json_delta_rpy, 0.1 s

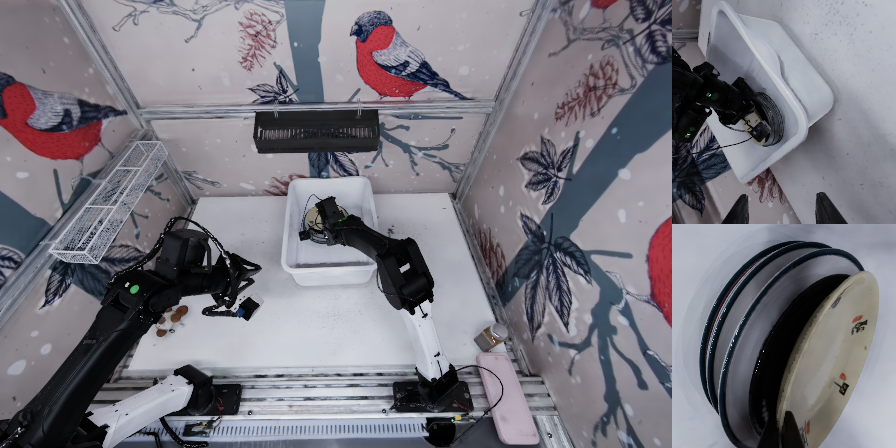R 513 -40 85, 63 13 -76, 74 18 64, 4. L 220 143 283, 47 -56 -68, -45 51 -73, 37. Camera -121 -63 877, 64 1 -77, -1 -100 -2

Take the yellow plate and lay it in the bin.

{"right": {"position": {"x": 0.9, "y": -1.2, "z": 1.0}, "rotation": {"roll": -0.3, "pitch": -0.3, "yaw": -0.2}, "grip": 0.00}, "left": {"grip": 0.41}}
